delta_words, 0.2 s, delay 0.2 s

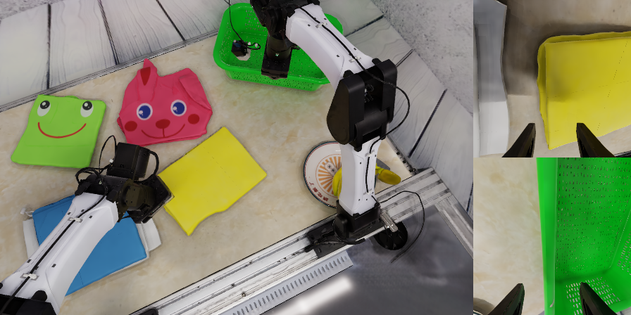R 104 672 543, 6 97 25, 18 -25 95, 55. L -191 751 187, 20 97 17, 74 -26 62, 42. Camera 809, 0 93 38, 100 0 0

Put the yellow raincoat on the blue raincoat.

R right 0 open 1 L right 6 down 33 near 5 tipnear 1 open 1
